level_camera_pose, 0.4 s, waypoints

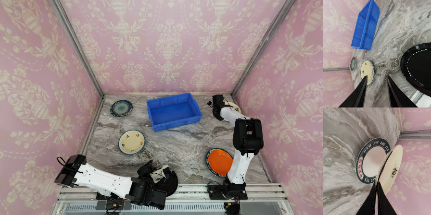R 445 806 593, 58 70 42, 56 -71 43, 5. L -49 739 214, 21 54 81, 41 71 -58, 42. Camera 893, 0 78 63, 100 0 0
R611701398558570542556429543005 L488685303521554581541571442042

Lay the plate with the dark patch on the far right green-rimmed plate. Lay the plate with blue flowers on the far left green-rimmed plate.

R612705401558571540557430543000 L488685303521554581541571442043
